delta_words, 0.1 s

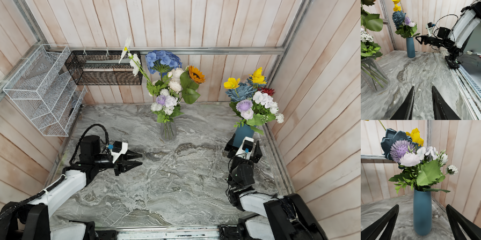R 273 674 443, 37 -15 92, 93 1 -37, 93. L -162 693 362, 98 14 13, 13 -1 -99, 30. Camera 901, 0 77 63, 100 0 0

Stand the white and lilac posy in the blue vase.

R left 2 down 2 near 21 tipnear 5 ccw 9 open 1 L close 1
